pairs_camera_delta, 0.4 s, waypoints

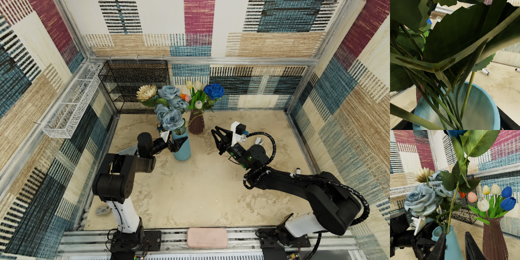R 85 2 745, -67 -70 25, 67 -43 61, 24. L -70 15 878, 81 -46 36, 58 63 -52, 77. Camera 884, 0 -62 -78

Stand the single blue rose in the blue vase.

R: position x=+133 y=+46 z=+16 rotation rx=-13.3 ry=+26.7 rz=+2.1 grip=-1 | L: position x=+0 y=-11 z=-14 rotation rx=-0.3 ry=-0.1 rz=-0.2 grip=-42
